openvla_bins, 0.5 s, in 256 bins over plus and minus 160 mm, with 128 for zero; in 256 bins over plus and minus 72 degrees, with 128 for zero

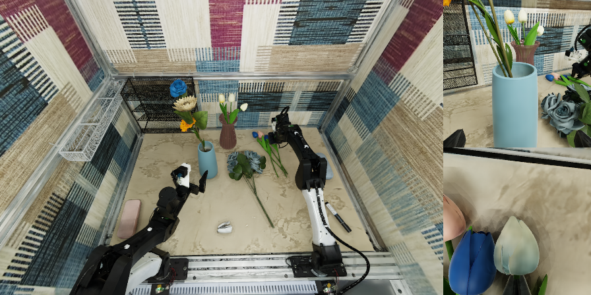R 308 -45 1114, -5 14 99, 99 -11 6, 4. L -109 93 781, 38 -72 58, 93 29 -25, 90. Camera 870, -2 -62 -78

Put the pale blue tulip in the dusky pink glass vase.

125 109 102 140 126 128 0 128 128 128 128 128 128 255
